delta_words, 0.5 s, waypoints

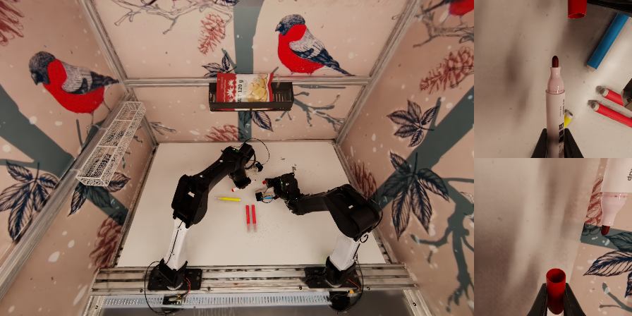R 153 825 533, -42 48 77, -25 -88 41, 15. L 22 795 490, 15 99 6, 47 -2 -88, 15. Camera 881, 0 77 64, 100 0 0

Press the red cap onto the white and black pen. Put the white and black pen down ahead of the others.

R left 24 up 30 away 12 tipaway 6 tipleft 5 close 15 L up 1 away 1 tipaway 0 close 15
